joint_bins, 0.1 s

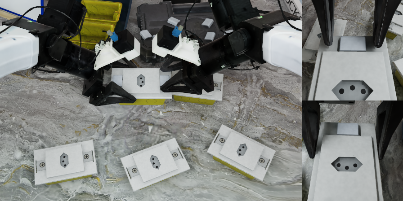R joints 25 99 73 -36 -44 -54, 320 -36 157, 3 78 -63, 100 -2 2, 43. L joints -21 102 70 -31 51 56, 320 40 139, -2 -83 -56, -100 2 1, 77. Camera -110 3 746, 54 -1 -84, -1 -100 1

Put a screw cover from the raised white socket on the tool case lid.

128 128 128 128 128 128 126 128 128 128 128 128 128 103
